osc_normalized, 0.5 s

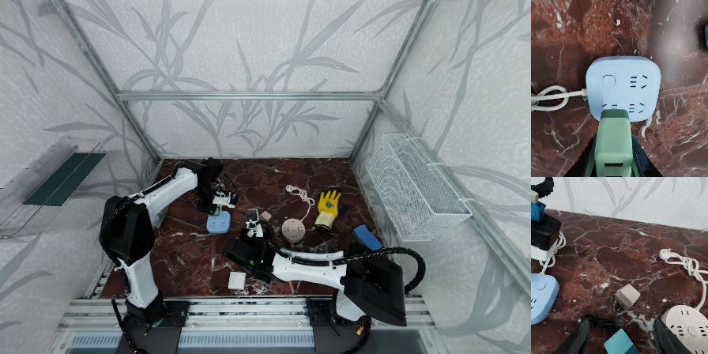R 261 -32 148, 91 -1 -41, 4 -99 13, 58. L 347 162 102, -2 0 -100, -100 -1 2, 26. Camera -48 -58 797, 64 0 -77, 0 -100 0

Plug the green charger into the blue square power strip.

[-0.004, 0.008, -0.006, 0.013, 0.007, -0.005, -0.26, 0.000, -0.001, -0.023, 0.000, 0.000, 0.000, 1.00]
